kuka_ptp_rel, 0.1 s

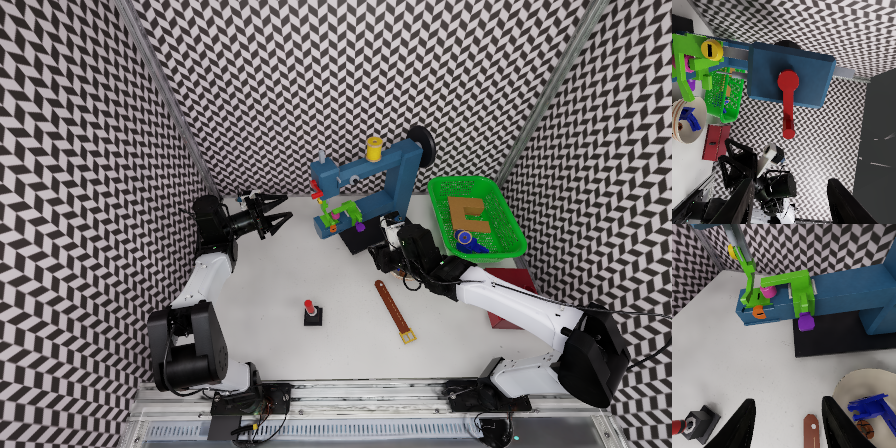R joints 41 80 57 -10 8 15, 335 -43 213, 71 44 -56, 43 -89 -15, 53. L joints 9 84 57 27 73 -99, 387 208 329, 45 -89 0, 15 8 99, 51. Camera -120 72 884, 63 1 -78, -1 -100 -2

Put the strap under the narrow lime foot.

R: PTP_REL {A1 0.81, A2 -0.97, A3 -1.74, A4 -1.13, A5 0.36, A6 0.91}
R: GRIP(51.5)
L: GRIP(49.6)
